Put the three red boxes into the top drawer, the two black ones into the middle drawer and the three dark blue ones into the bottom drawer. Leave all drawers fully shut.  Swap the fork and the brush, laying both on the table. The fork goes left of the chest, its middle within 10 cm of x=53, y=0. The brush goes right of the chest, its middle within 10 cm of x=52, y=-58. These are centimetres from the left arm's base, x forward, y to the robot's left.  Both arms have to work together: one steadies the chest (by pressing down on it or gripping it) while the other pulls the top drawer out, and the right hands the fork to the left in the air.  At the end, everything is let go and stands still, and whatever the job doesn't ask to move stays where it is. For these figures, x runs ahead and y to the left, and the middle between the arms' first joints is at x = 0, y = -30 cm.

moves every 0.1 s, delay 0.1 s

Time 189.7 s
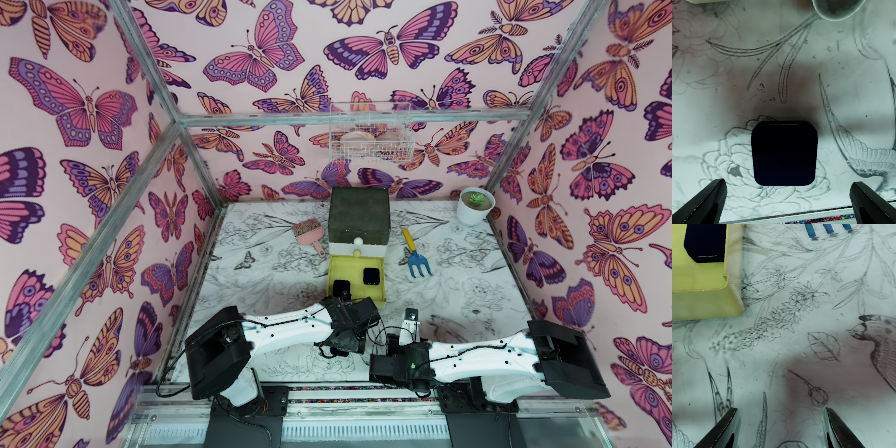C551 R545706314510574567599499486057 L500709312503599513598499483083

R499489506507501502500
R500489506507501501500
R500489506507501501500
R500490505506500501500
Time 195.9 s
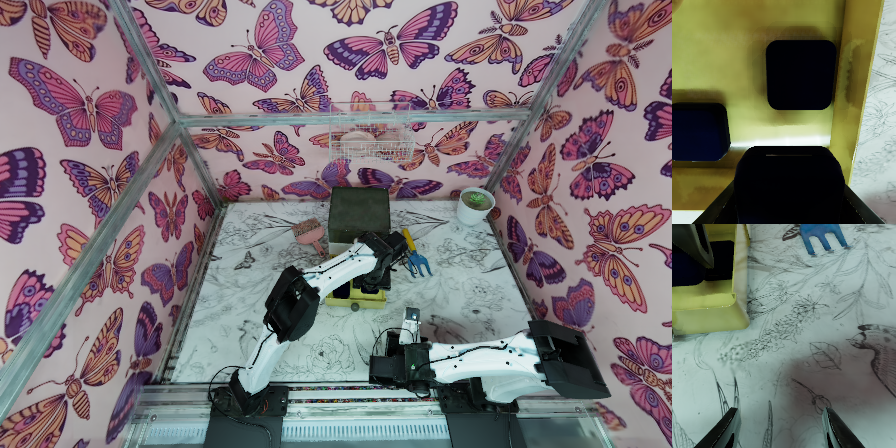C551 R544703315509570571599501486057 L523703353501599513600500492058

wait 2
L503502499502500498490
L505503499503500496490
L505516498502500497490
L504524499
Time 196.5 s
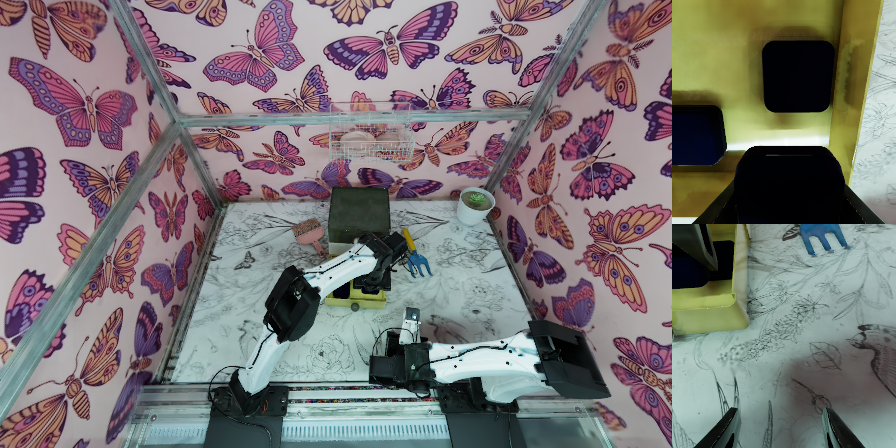C551 R544703315509570571599501486057 L524706353502599513600499492058

L503524500
L503524500
L502524499501500499490
L501524498
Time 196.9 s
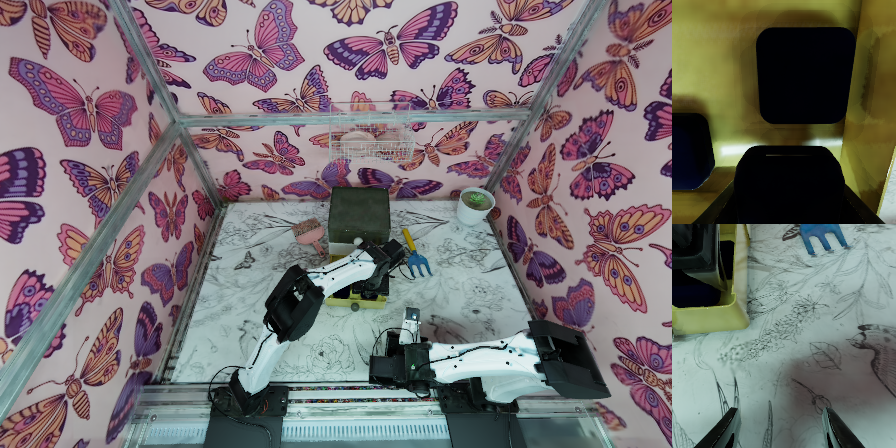C551 R544703315509570571599501486057 L523713352503599514600498492058

L499522496499500501490
L496522494
L496516494498500502490
L496511494
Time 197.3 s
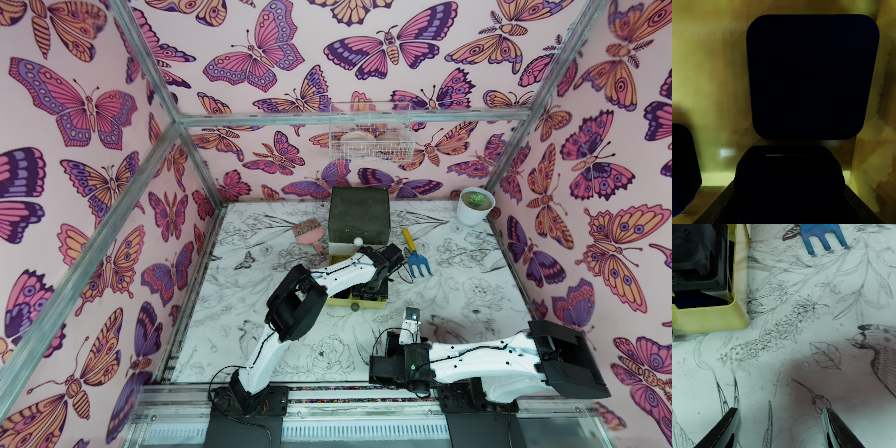C551 R544703315509570571599501486057 L523718352502599513600499492058

L497507495499500502514
L497506495499500502511
L497506495499500502510
L497506496
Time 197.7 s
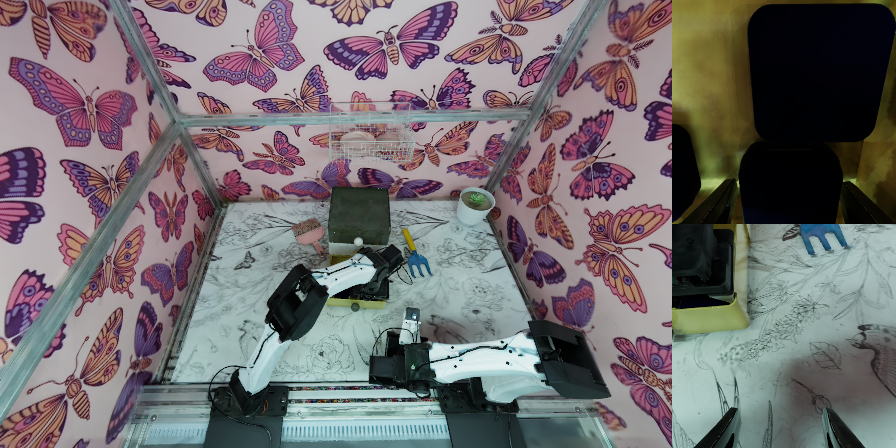C551 R544703315509570571599501486057 L523718352502599513600499492068

L497506496
L497505497
L496501498
L495496500499499502500
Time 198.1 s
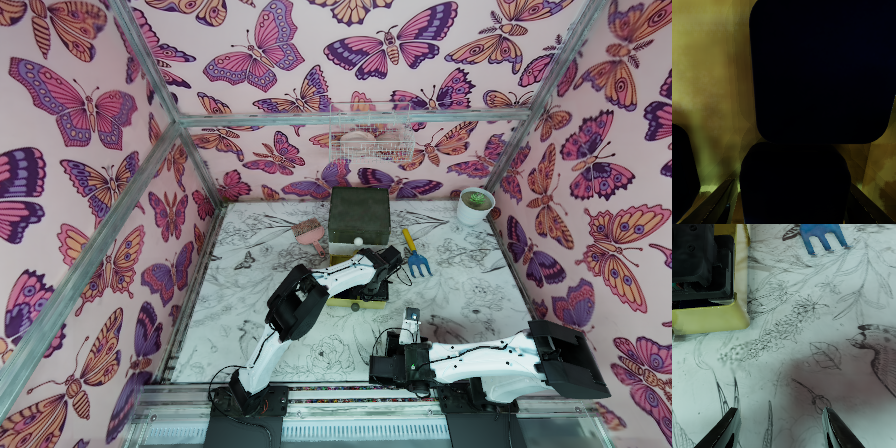C551 R544703315509570571599501486057 L522719351501599512600500492068

L494481496498500502500
L493466493498500503500
L495466493
L496456498501500499500
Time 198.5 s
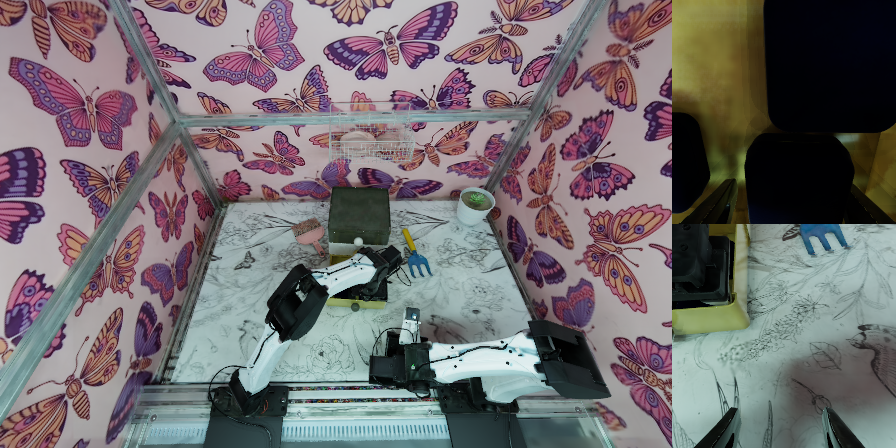C551 R544703315509570571599501486057 L521717350498600510600503492068

L497447500503500496500
L499443502505499494500
R499500499500499501500 L490446494506499492500
R497500499 L479456484506499492500
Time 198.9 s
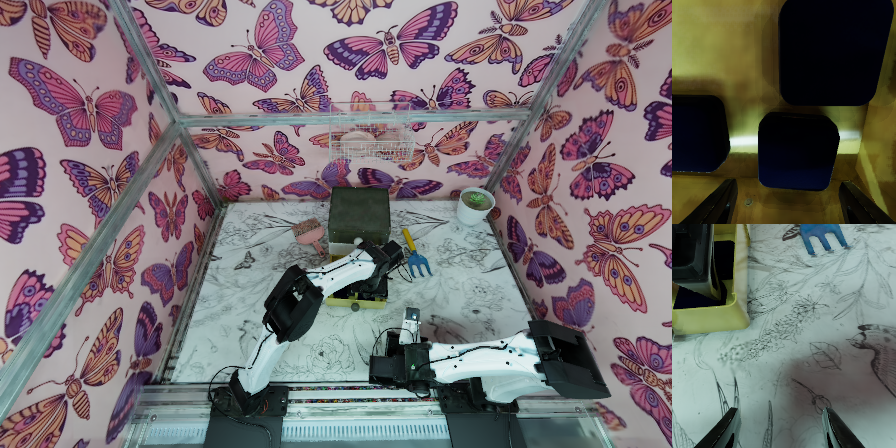C551 R544703315509570571599501486057 L520708349500599511600501492068

R497500500500499502500 L475469480504500494500
R487501504501499502500 L473474484503498494500
R477501509501498503500 L472476491503497494500
R472502512501498503500 L469478493502495494500
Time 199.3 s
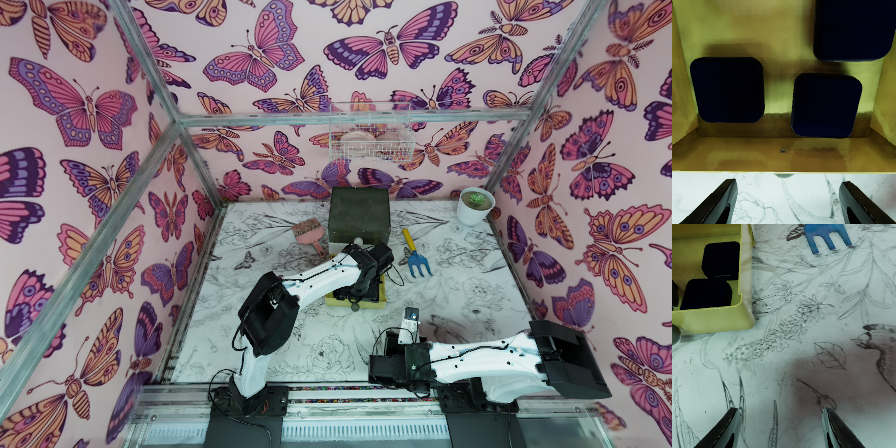C551 R541703316506570571599505487057 L510703342501599512600500493068

R466506516 L466477505502492494500
R463509518501498500500 L466479515503490494500
R463510517501497499500 L469483519503491495500
R464510518501497499500 L471486524502490495500
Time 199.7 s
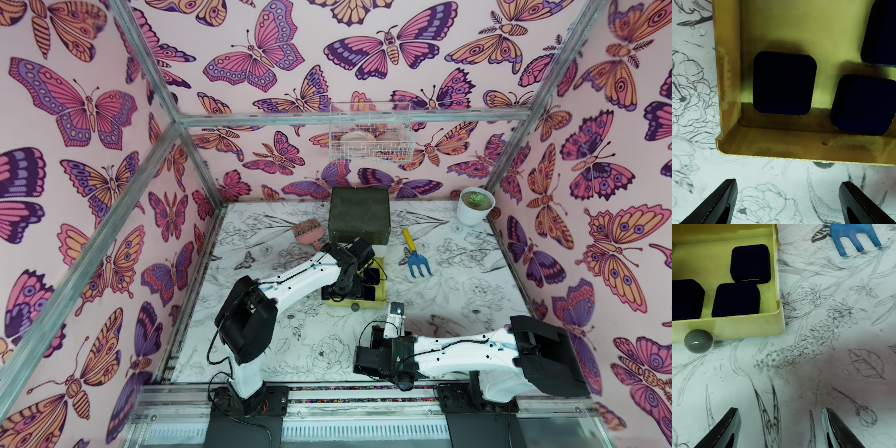C551 R530704321504570572599506488057 L498700345502599512600497504068

R464510518501497498500 L475486528502490495500
R466511518501497498500 L477485531503490495500
R464513516501496498500 L475485533503490495500
R465516515500496498500 L473486533502489496500
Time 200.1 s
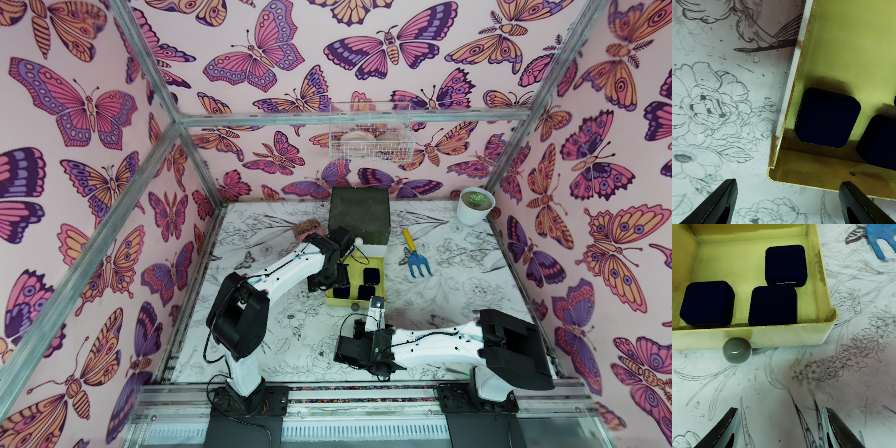C551 R520707326503569572599505491057 L489699353503599512598495517068

R466516513500496499500 L474490530501490497500
R475516519 L473492530500490497500
R484517525500498498500 L472492529500490497500
R489516529 L473491529500490497500
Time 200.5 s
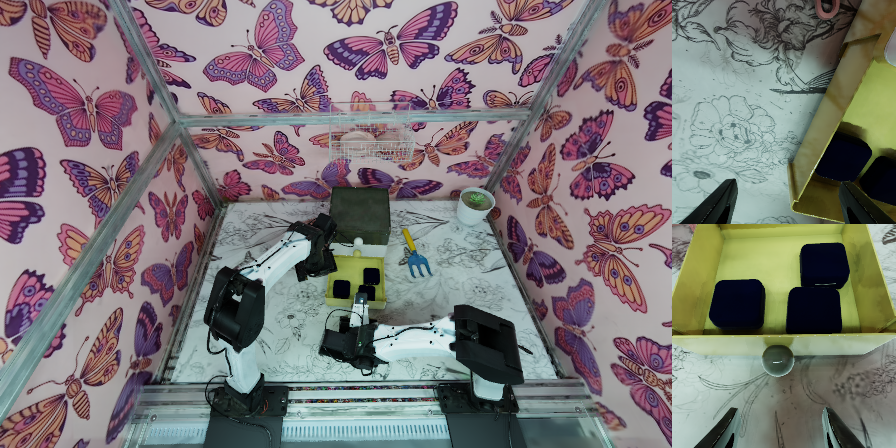C551 R512710331502569573600504494057 L479699363503599512595494530068

R493514520 L475492532500490497483
R496511510499499498500 L478494535500490497483
R499509503499499497500 L481495534500491497490
R500509501 L486498536500493497500
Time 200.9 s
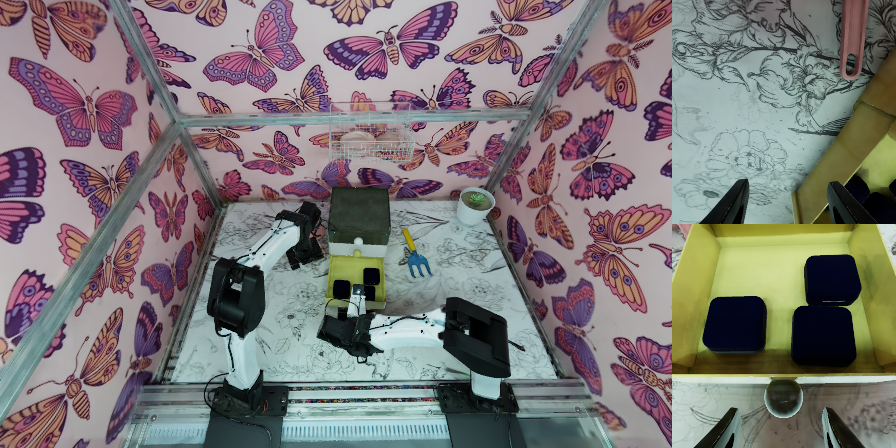C551 R511711336503568573600503493057 L470700374503599512590492542052

R500509500 L491499538499494498500
R500510499 L495499536499496498500
R500510499 L500501536499497497500
R501510499 L502502533499498497500
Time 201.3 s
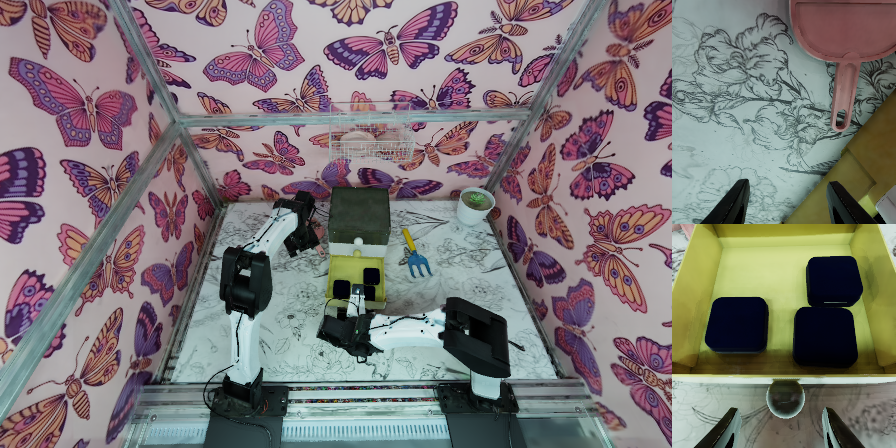C551 R511711337503568573600503493057 L468702387503599511588492547052

R501510500 L504501533500499497500
R501508500 L503499523
R500505499 L503501515
R499502499 L503502510500500498500
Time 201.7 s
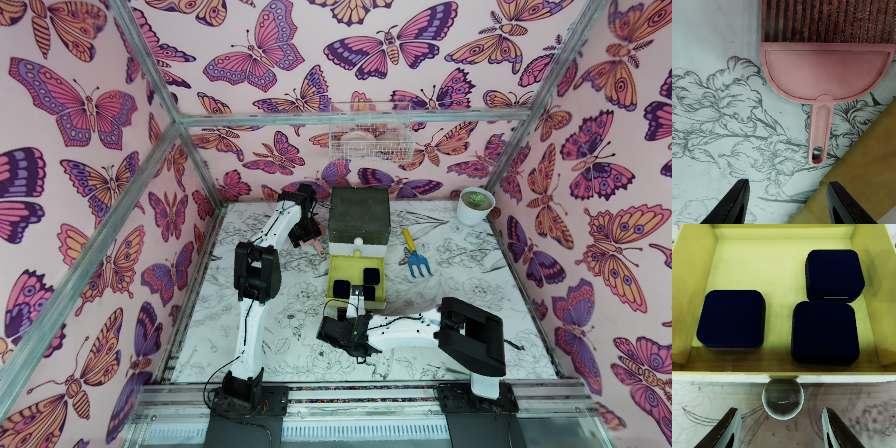C551 R511713336505569572600500494057 L470705397504599512587490548052

L504502511
L505503511
L505501512
L504499510502500498500
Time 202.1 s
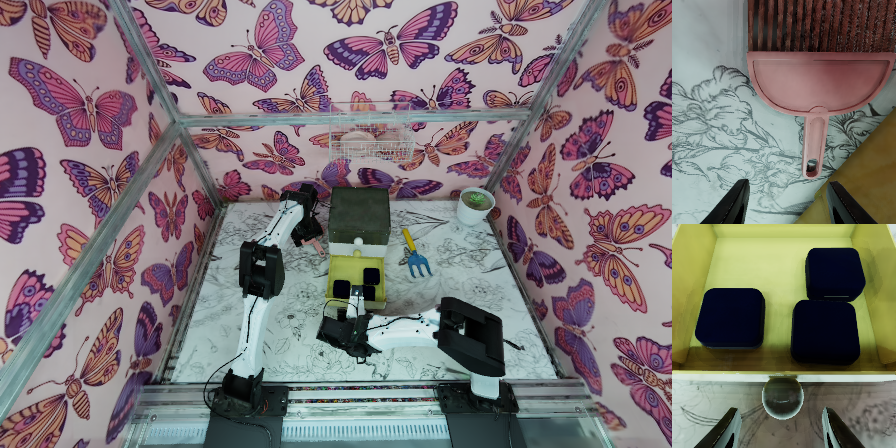C551 R511713336505569572600500494057 L471708400505599512587490548052

L504498507
L505497508
L505498510503500498500
L504498508
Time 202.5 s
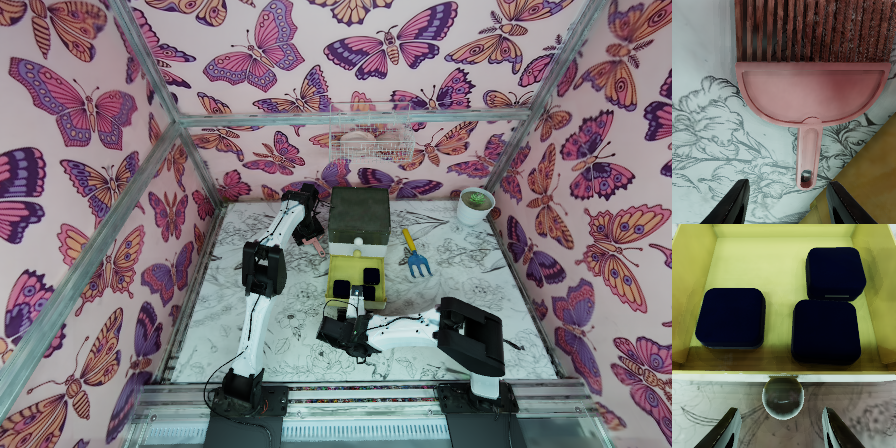C551 R511714336504569572600500494057 L472710402505599513587489548052

L503497504
L502496503
L502496503
L502496503
L502496503
L502496503
L501496503
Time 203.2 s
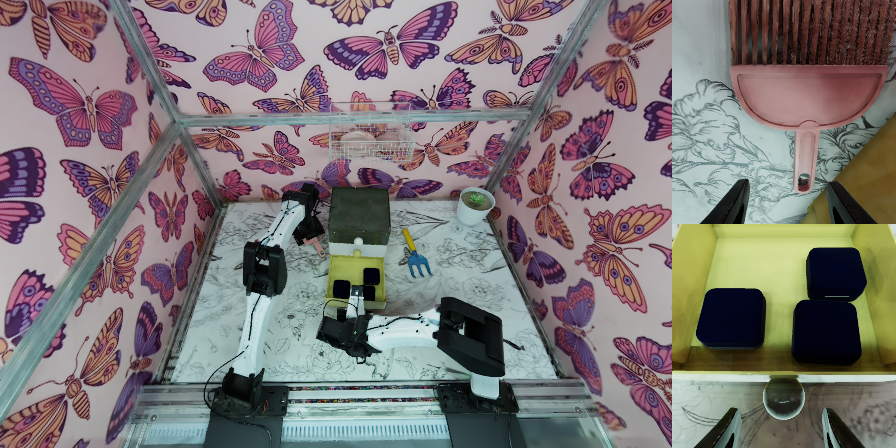C551 R511713336504569572600500494057 L472710402506599512587489548052

L501497503
L501498502
hold
hold
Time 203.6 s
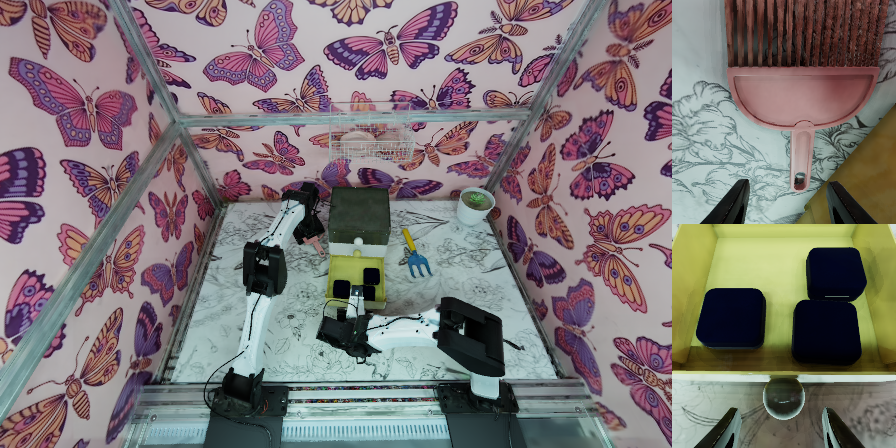C551 R511713336504569572600500494057 L472709403507599513587488547052

hold
R498504506500499501500
R497508511501498503500
R496506525504498503500
R499502536508499503500
R500501529507499501500
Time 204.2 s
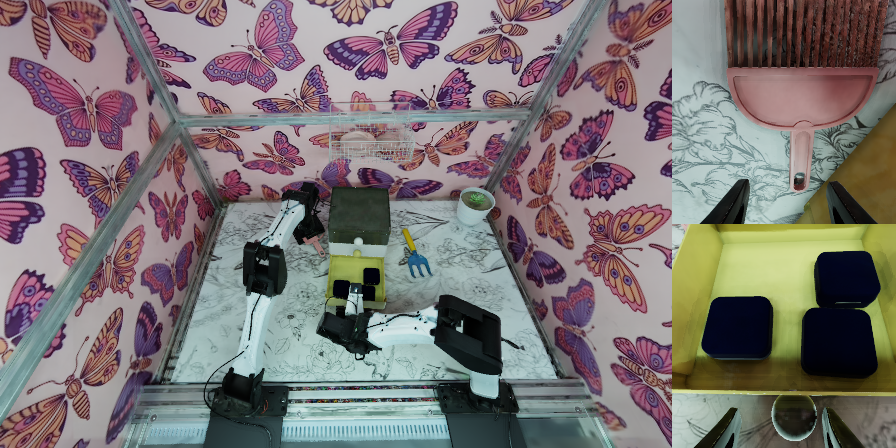C551 R509715342501567574600505494057 L472709403507599514587488548052

R500497532512499501500
R501494537516500500500
R503493538518501500500
R505489545521502501500
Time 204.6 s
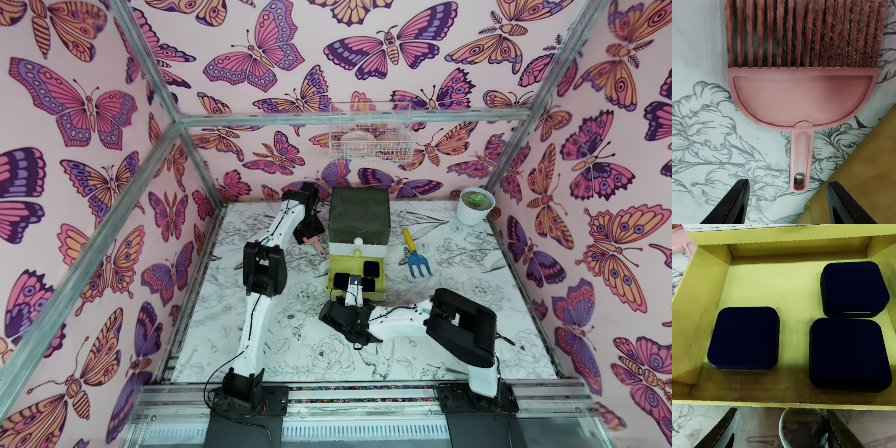C551 R509715352500560580600507495057 L472709403507599514587488548052

R505486547523502501500
R504484542521502500500
R506483544522503500500
R507481545524503499500
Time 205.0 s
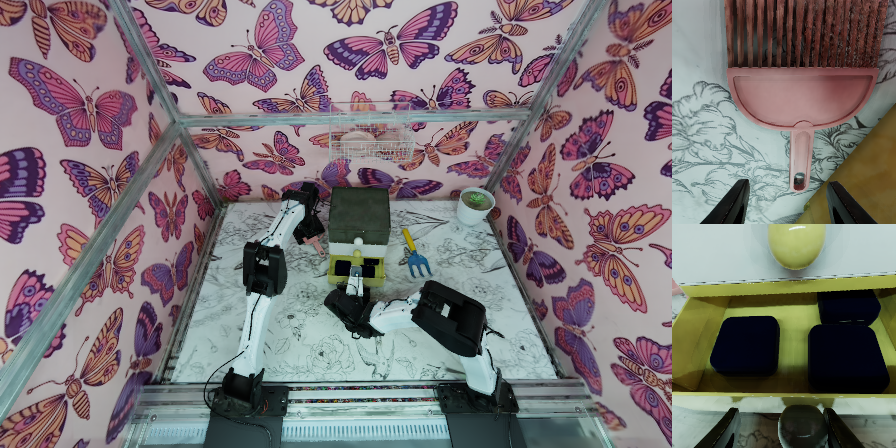C551 R510715364500546589600507496057 L472709403507599514587488548052

R508483537521503499500
R507484536517503498500
R505485535514502498500
R506490531509502496500
